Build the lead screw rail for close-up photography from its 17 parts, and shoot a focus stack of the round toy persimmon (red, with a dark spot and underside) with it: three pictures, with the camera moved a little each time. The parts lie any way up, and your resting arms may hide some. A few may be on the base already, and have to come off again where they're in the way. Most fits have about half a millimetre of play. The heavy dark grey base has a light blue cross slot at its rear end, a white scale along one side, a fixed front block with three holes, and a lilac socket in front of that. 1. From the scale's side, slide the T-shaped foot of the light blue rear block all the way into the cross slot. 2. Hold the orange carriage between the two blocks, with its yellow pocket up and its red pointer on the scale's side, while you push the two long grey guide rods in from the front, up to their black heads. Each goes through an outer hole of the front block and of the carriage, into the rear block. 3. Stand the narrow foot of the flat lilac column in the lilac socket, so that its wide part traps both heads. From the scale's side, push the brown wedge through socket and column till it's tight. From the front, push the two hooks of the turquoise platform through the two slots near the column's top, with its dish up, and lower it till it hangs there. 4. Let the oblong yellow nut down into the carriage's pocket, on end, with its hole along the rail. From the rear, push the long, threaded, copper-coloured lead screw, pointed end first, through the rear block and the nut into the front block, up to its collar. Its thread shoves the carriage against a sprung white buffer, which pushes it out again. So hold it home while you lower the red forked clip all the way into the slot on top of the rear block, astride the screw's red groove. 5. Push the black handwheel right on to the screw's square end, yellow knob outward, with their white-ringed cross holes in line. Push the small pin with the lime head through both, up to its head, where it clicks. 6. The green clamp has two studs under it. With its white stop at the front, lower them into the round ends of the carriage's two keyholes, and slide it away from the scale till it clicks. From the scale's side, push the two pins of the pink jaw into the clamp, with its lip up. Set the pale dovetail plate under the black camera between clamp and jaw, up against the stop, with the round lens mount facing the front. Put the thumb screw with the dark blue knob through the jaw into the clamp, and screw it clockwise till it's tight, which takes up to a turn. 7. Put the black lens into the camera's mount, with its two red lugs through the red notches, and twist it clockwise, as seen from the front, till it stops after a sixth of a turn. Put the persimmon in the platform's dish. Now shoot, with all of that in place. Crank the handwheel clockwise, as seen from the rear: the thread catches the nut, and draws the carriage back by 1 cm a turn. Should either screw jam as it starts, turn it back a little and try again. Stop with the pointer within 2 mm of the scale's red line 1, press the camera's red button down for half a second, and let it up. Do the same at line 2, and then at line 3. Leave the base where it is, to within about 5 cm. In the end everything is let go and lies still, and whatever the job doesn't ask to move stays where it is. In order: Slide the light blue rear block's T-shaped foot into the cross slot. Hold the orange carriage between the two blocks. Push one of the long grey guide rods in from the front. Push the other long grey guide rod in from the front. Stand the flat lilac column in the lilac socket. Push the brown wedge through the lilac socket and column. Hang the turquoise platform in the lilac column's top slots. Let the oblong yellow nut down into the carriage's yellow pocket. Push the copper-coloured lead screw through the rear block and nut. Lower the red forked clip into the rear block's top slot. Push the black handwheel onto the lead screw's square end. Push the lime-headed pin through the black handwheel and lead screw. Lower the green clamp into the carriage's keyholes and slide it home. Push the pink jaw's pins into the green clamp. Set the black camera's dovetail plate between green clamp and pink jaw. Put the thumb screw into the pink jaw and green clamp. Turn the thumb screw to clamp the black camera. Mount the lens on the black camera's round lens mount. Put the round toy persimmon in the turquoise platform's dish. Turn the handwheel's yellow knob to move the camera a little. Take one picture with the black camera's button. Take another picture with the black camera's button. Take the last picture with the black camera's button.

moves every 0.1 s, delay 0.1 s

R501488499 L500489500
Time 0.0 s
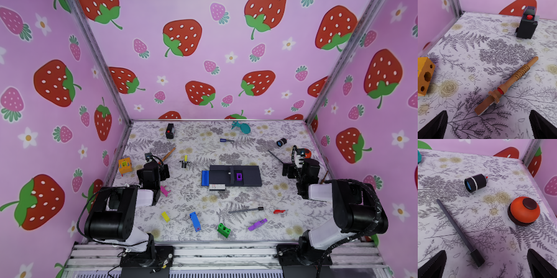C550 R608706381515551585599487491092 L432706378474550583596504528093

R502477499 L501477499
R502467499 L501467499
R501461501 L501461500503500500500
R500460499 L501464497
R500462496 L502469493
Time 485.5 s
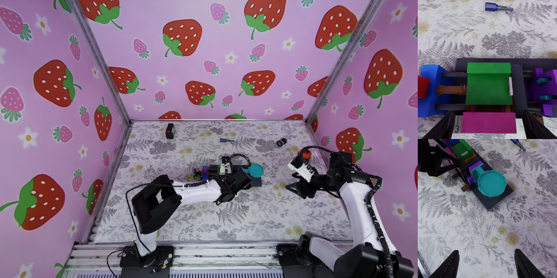C550 R583678341447574541563502577063 L518702361499570572600502500076

L499502499
hold
hold
L500492490
L500483481501500500500
L498472478
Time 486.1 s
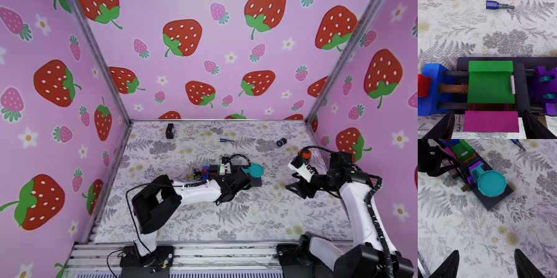C550 R583678341447574541563502577063 L517702360497571570600505499076

L497460480502499497500
L491457502502498494500
L486460523501497493500
L484467535500498493500
L487476531499499495500
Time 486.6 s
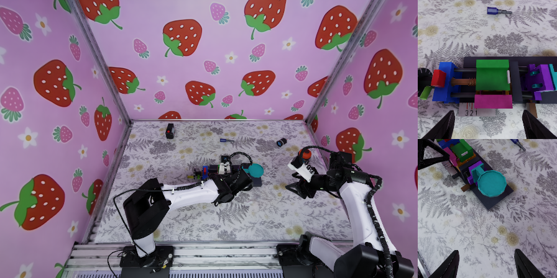C550 R583678341447574541563502577063 L514693361497571570600502502076

L489480529499502495500
L491482530499504495500
L490482534499505495500
L487480540500504495484
L488481541501505495484
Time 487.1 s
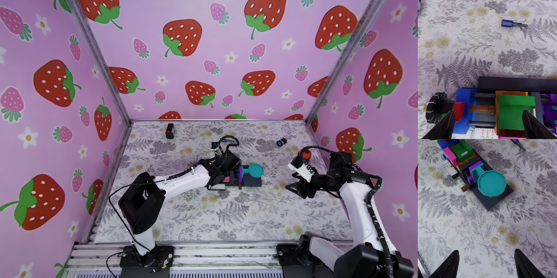C550 R583678341447574541563502577063 L505690374497574567600500504070

L489485539502506496491
L487491539502506496500
L485493538501506497500
L485492539502506497500
L485490540503506497500
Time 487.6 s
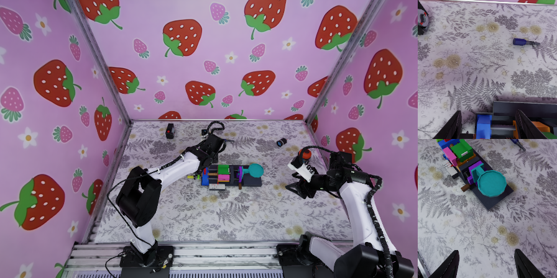C550 R583678341447574541563502577063 L494688390498575566600499503061

L484491539504507497500
L483492538504507497500
L481493537504506497500
L480492538505506498500
L480492538505507498500
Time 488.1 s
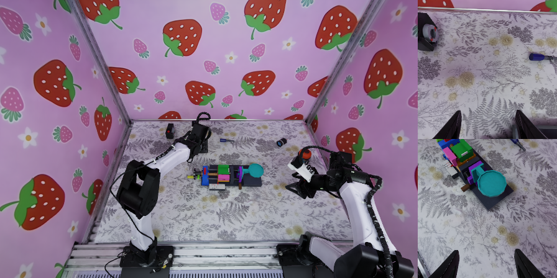C550 R583678341447574541563502577063 L482690403499575566600499502061

L478494537506507498500
L477495535506507498500
L476495534506507499500
L476495534506506499500
L475496535507506499500
